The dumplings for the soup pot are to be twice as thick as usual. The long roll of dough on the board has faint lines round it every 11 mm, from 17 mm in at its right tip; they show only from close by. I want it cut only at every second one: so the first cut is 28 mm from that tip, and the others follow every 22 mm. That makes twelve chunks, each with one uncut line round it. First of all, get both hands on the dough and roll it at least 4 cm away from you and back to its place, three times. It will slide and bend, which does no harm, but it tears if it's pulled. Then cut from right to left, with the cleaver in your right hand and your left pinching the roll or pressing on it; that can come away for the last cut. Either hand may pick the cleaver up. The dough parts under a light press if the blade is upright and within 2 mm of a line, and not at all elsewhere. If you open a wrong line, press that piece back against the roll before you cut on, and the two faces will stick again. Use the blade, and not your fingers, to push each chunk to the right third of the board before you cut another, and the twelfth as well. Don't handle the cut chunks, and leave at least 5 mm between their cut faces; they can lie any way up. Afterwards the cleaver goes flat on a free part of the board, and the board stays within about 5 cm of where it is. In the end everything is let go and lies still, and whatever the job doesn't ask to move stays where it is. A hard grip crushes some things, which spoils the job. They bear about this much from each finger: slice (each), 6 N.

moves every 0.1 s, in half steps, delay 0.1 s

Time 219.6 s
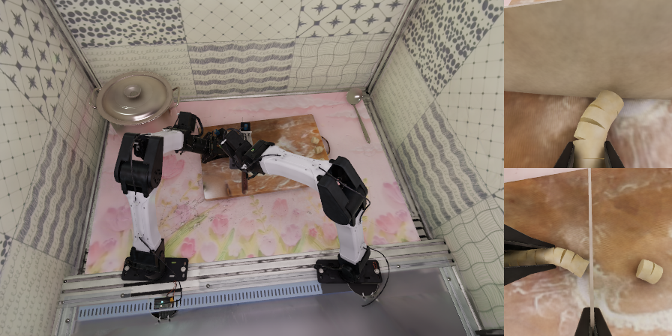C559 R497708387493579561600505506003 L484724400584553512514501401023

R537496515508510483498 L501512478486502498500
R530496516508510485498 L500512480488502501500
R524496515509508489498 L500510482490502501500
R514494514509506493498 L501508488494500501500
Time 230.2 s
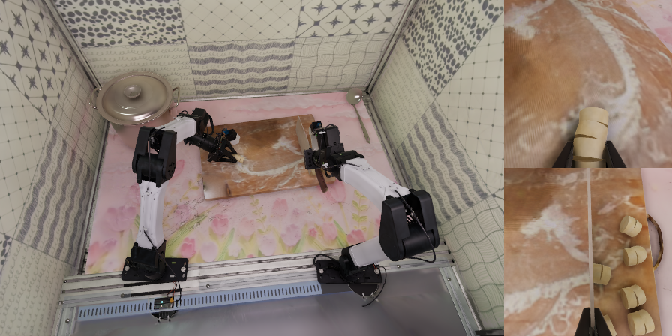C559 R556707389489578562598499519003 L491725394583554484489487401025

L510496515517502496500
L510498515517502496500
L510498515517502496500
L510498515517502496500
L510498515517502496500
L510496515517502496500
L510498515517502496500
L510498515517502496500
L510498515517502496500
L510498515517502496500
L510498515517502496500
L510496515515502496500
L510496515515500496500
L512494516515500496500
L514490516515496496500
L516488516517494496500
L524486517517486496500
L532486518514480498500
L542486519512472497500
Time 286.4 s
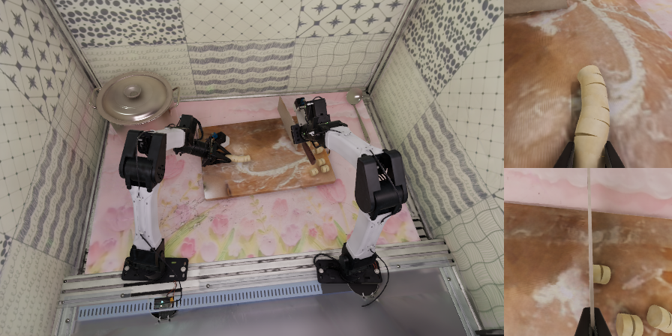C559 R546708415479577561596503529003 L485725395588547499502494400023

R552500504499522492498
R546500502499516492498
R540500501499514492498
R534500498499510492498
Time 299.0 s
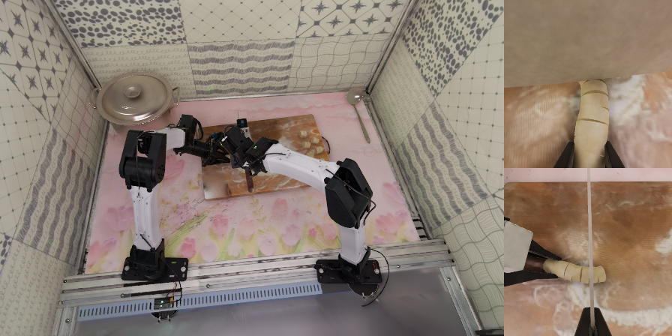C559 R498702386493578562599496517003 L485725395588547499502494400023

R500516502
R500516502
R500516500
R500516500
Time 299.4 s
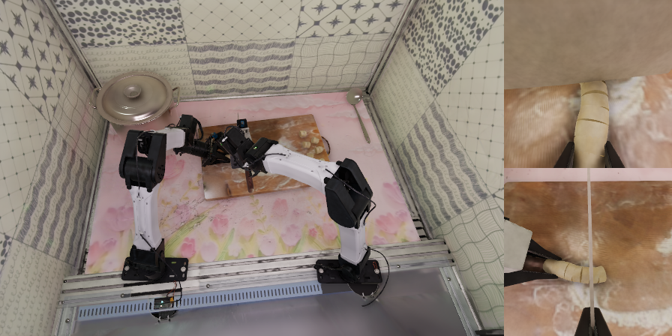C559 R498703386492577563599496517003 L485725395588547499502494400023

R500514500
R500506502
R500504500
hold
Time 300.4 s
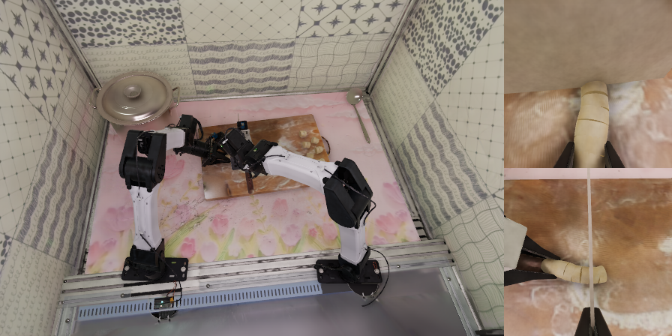C559 R498704386492577563599497516003 L485725395588547499502494400023

R504512500
R504514499
R504518499
R504522499
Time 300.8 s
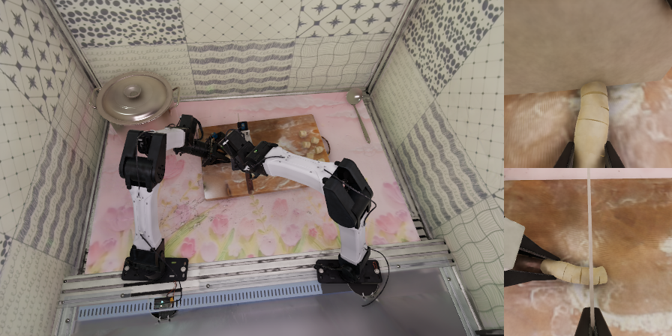C559 R498705386492576564599497516003 L485725395588547499502494400023

R504526499
R502524498
R502522496
R502522496
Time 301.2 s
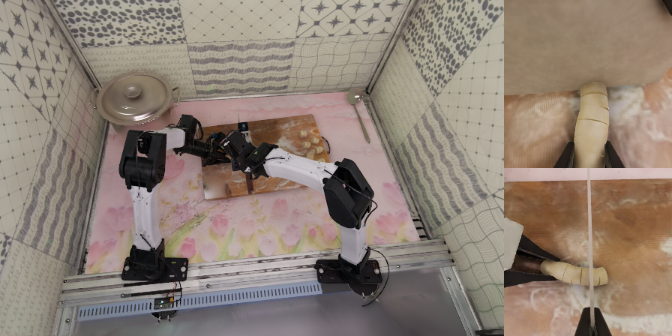C559 R498705386491576565599498516003 L485725395588547499502494400023

R502522496
R502522496
R502522496
R502520496
R502520496
R502520496
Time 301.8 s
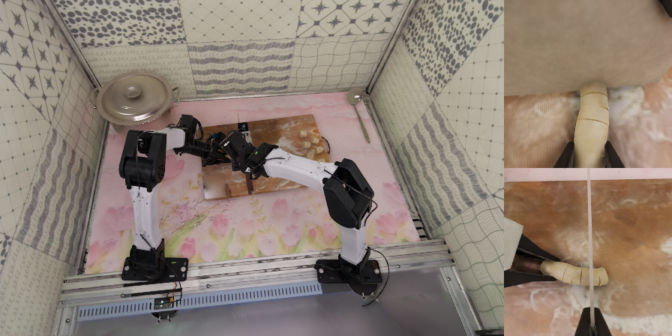C559 R498706386491576565599498516003 L485725395588547499502494400023

R501518494
R501518494
R501518494
R500516496
R501516494
R501514494
R503512494
R503510494
R503508494
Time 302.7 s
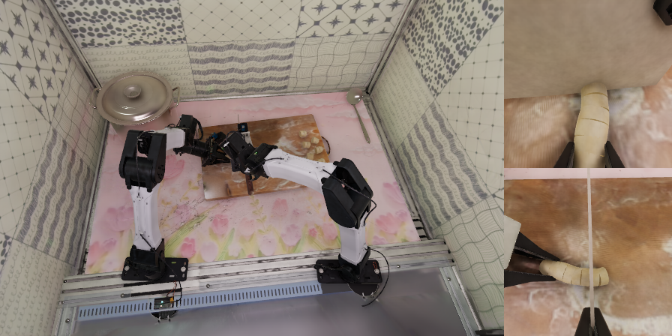C559 R498707386491576565599497516003 L485725395588547499502494400023

R503508494
R503506494
R503504494
R503504494
R502502496
hold
R506500499500494500498
R510498499500488500498
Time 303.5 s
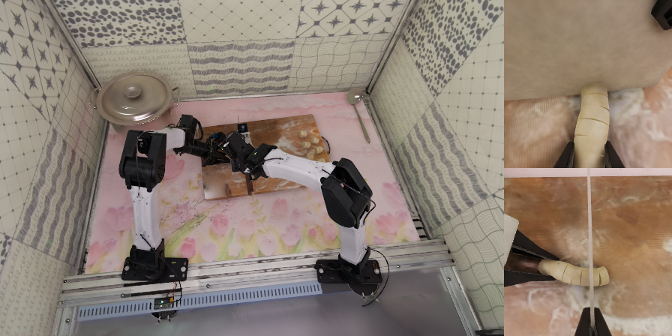C559 R498707386491576564599497517003 L485725395588547499502494400023

R516496502498474500498
R522492503498466502498
R528488505498458500498
R529486508500454498498
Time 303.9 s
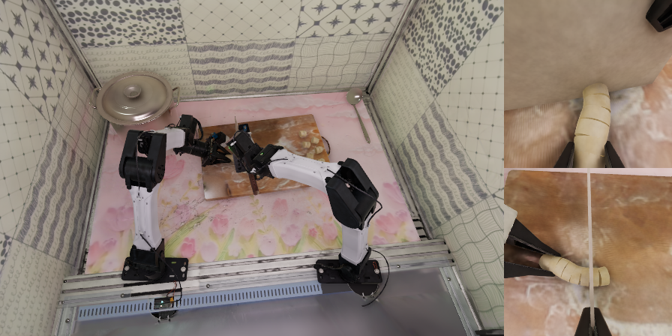C559 R500708386481577561595501530003 L485725395588547499502494400023

R535486510505452495498
R538486515507452495498
R545486524509452493498 L500498500
R553484531509452491498 L500496500500498500500
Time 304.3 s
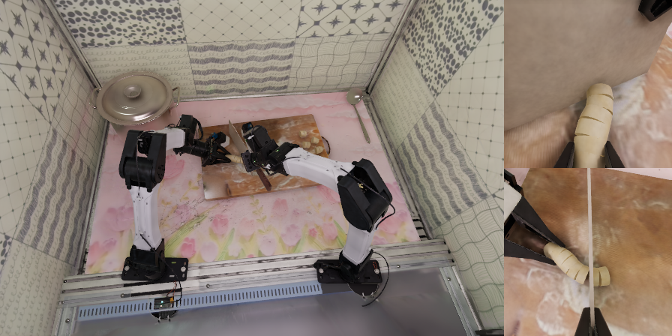C559 R503708387464578551586505551003 L485725395588547499502494400023

R571484545511458491498 L502494500500496500500
R588486557513462490498 L504490500
R582486554516476488498 L504490500500494500500
R587486563518488486498 L508488499502492500500
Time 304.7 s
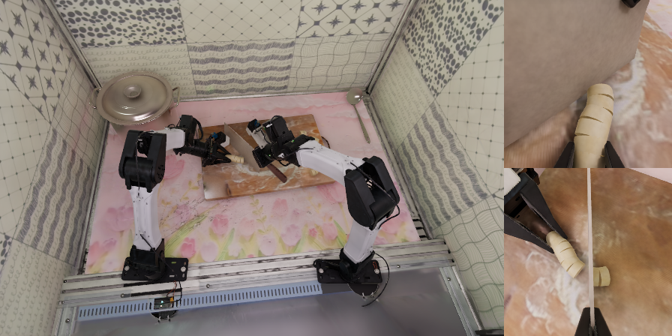C559 R512708392452578540573509568003 L485725395588547500503493400023

R583486567518492486498 L514486498502492500500
R573484565516494488498 L518486498502492502500
R581484576516506488498 L526488499502490502500
R589484583518518488498 L530488502504486502500
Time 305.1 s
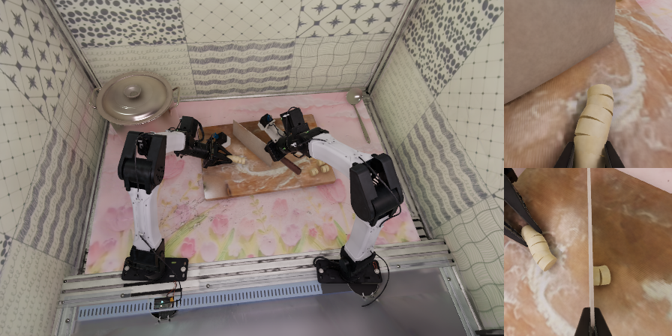C559 R519708396449578537568511572003 L487725394588547502507492401023

R583484581520522486498 L528486503506486501500
R583484579520532484498 L534486504506484501500
R577484576520542482498 L537486509508482501500
R570484569518550482498 L541486509508478501500
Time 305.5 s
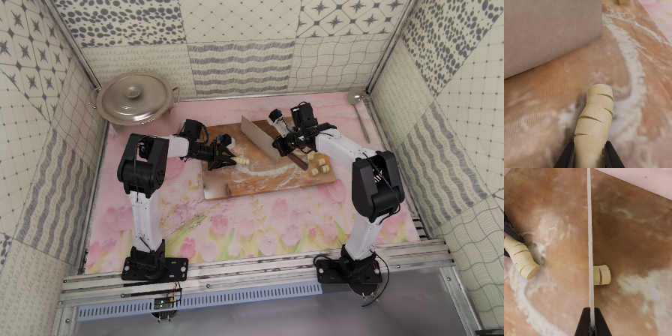C559 R525709400450578539572512568003 L491725392588547507513491401023

R572482569519560480498 L545486508508478501500
R570482567521566478498 L541486509508478501500
R571482565521572476498 L537488513508480501500
R571484561521576476498 L527492513508482499500
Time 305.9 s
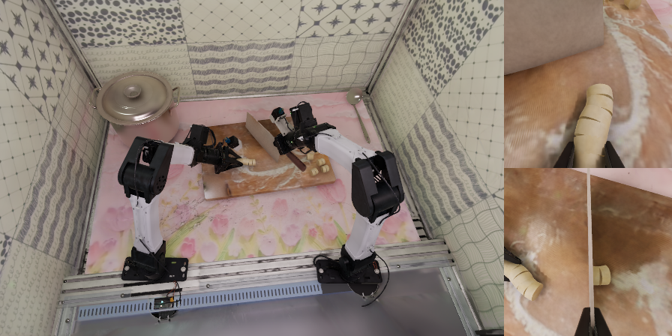C559 R527708403458579545582512556003 L497725391587548514521491403023

R568484555519576478498 L520496515508484499500
R500500500500500500498 L500500500500500500500
R500500500500500500498 L500500500500500500500
R500502498500490502498
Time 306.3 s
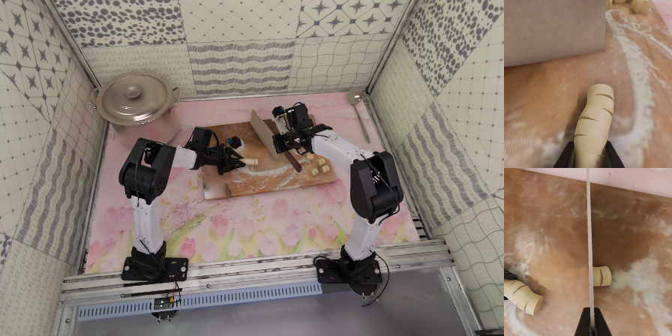C559 R527708403460579547585512551003 L498725391586548517524491403023

hold
hold
hold
R498498498
R496494498
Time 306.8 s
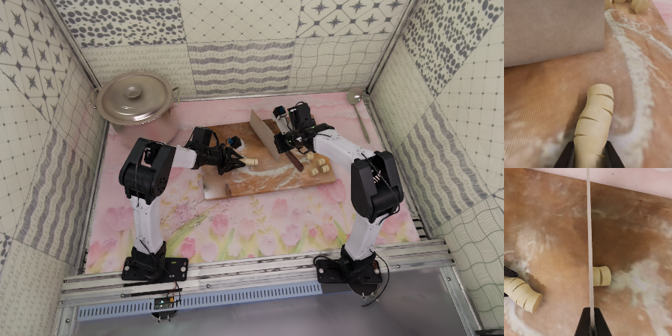C559 R527709403459579546584513552003 L498725391586548517524491403023

R493490493502498496498
R491484491505500495498
R487480488509500491498
R482474484514500488498
R482472480516500488498
R483470478515500490498
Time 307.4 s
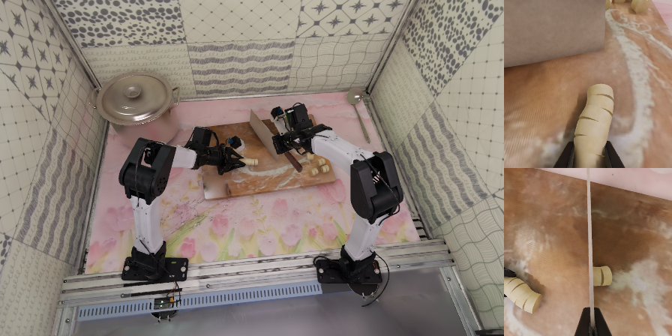C559 R525708402464579549585507552003 L498725391586548517524491403023

R484468480515500492498
R488468484513502494498
R491468489513502496498
R493468493512504497498
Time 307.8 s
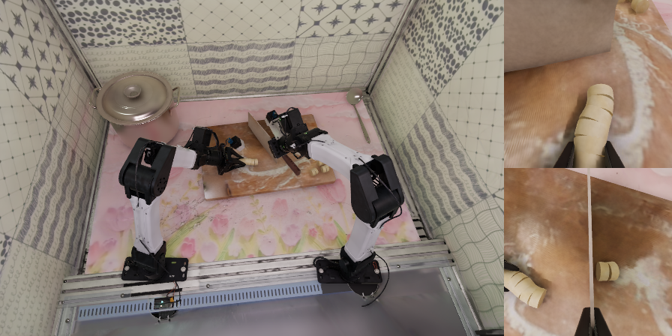C559 R524708399468580551584500554003 L498725391586548517524491403023

R495468495510502501498
R496468498510502501498
R496466498508502503498
R496466498508502503498
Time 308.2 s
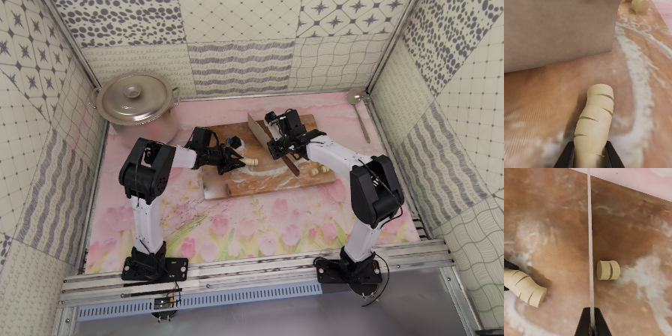C559 R523708399469580551584498554003 L498725391586548517524491403023

R496468501508502503498
R497468506509502505498
R497470512509504505498
R496470516511502505498
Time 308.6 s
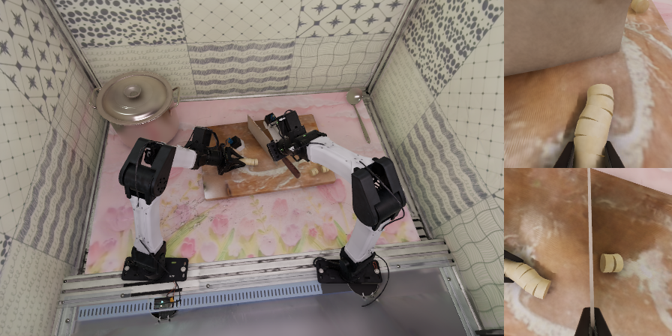C559 R524708396469581550584499554003 L498725391586548517524491403023

R494472519511502505498
R494472519511502505498
R494472519511502505498
R492474519511500505498
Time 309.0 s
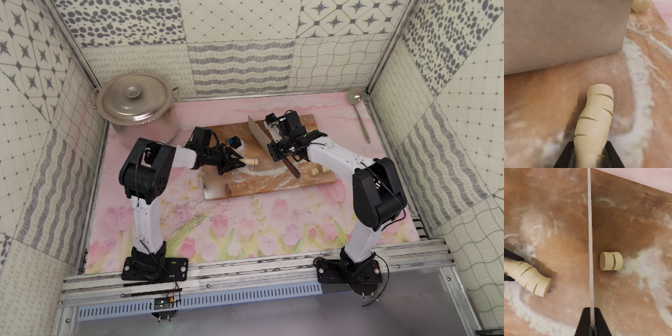C559 R524707396469581551585499553003 L498725391586548517524491403023

R492478517509500505498
R494484513506500503498
R497490508
R497492506
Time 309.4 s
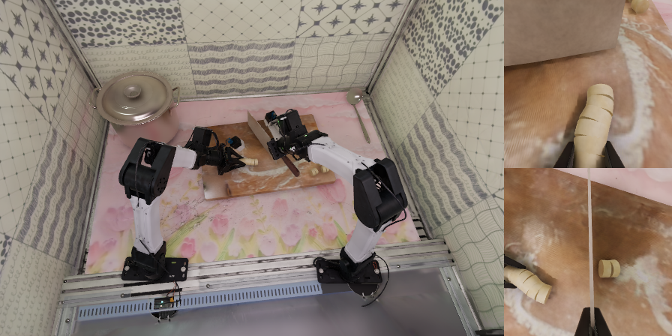C559 R523706398468578553585498553003 L498725391586548517524491403023

R500496504
R500498502
hold
hold
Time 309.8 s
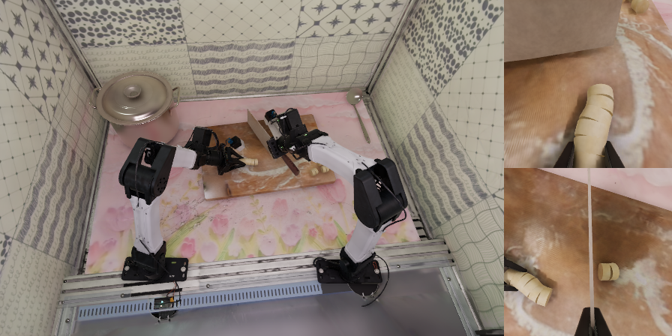C559 R523705398468578554585498553003 L498725391586548517524491403023

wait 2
R500504500
R506510503500502500498
R510516503500504500498
R510520503
R510524503
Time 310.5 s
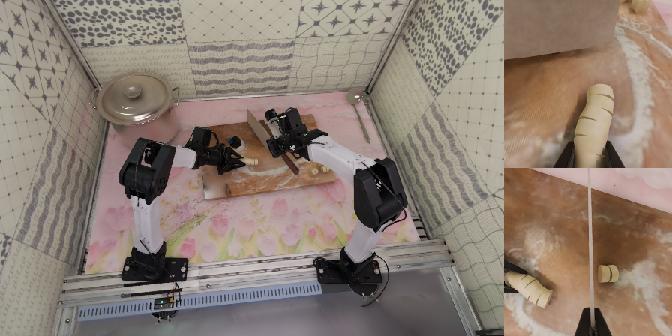C559 R522704399468577555585498553003 L498725391586548517524491403023

R514526502
R518528500
R522530501494502497498
R522530499494502497498
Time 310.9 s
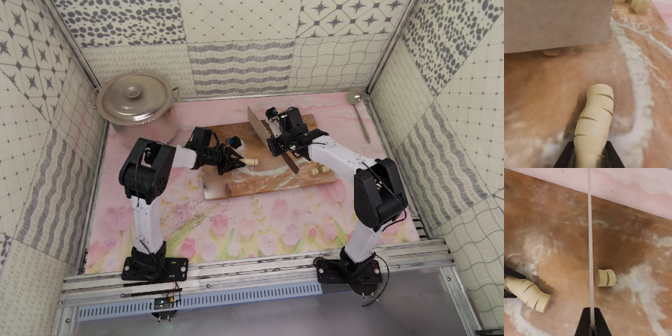C559 R524703400468576557586498552003 L498725391586548517524491403023

R524532501494500497498
R528530503494500497498
R541530511494500497498
R550530516494502497498
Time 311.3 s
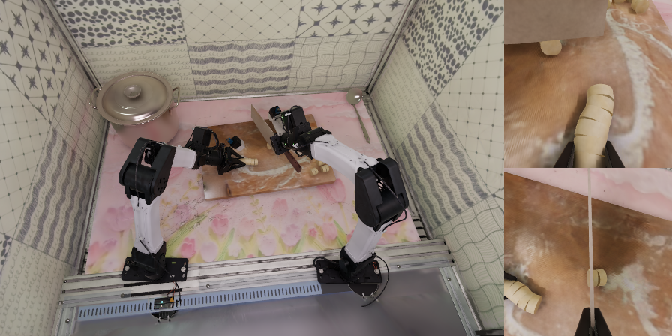C559 R526703402468576557586499551003 L498725391586548517524491403023

R564532524494504497498
R568532524493506495498
R558534519493504493498
R551536514493504491498
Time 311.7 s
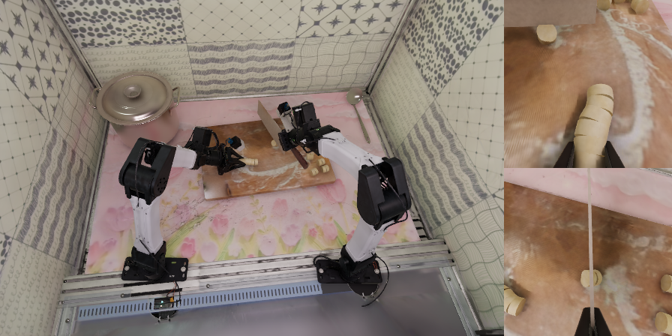C559 R534702406468575558587500548003 L498725391586548517524491403023

R539536511491502493498
R529536508491500495498
R523536507490500497498
R519534506490498499498
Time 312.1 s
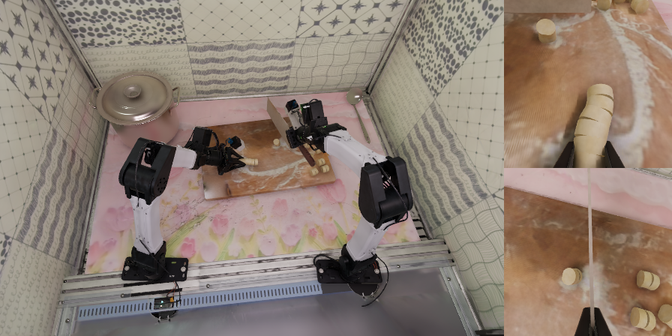C559 R540703409472575560589497546003 L498725391586548517524491403023

R516532504490498499498
R514530504490498499498
R512530503490496501498
R512532503490496501498
